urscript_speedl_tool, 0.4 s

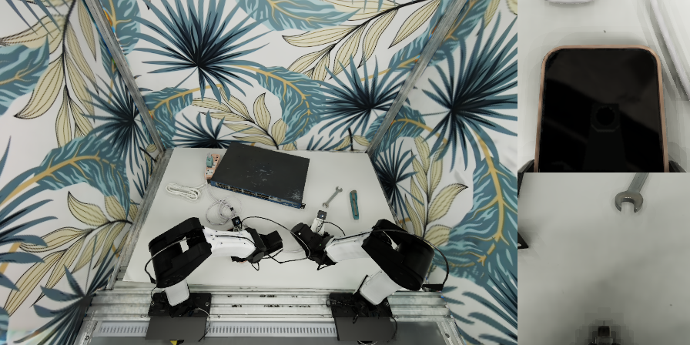R 256 854 387, 29 60 75, 94 -2 -35, 9. L -51 846 316, -27 83 48, 89 2 46, 74. Camera 875, 2 78 63, 100 -2 0

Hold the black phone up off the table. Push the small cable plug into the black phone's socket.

speedl(in_tool([0.023, 0.002, -0.016, 0.00, -0.01, -0.01]), a=5) # right
rq_move(255) # right
speedl(in_tool([-0.002, -0.001, 0.003, 0.01, 0.01, 0.00]), a=5) # left
rq_move(163) # left
